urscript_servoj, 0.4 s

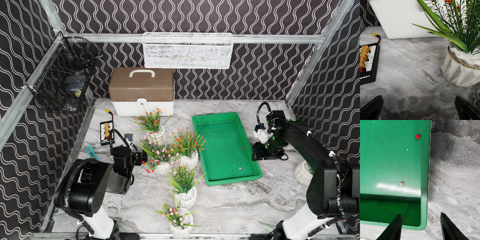R joints 1 94 72 -62 -7 -7, 311 -279 106, 9 13 -99, 15 -98 -12, 52. L joints -8 96 20 51 -7 -1, 382 274 64, 91 1 -42, -1 -100 -4, 99. Camera -129 61 894, 63 0 -77, 1 -100 1
servoj([0.0148, 1.6414, 1.2508, -1.0813, -0.1278, -0.1186]) # right
rq_move(124) # right
servoj([-0.1459, 1.6733, 0.3506, 0.8815, -0.1288, -0.0202]) # left
rq_move(2) # left

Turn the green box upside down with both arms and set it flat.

servoj([0.0099, 1.7135, 1.0442, -0.8104, -0.1278, -0.1183]) # right
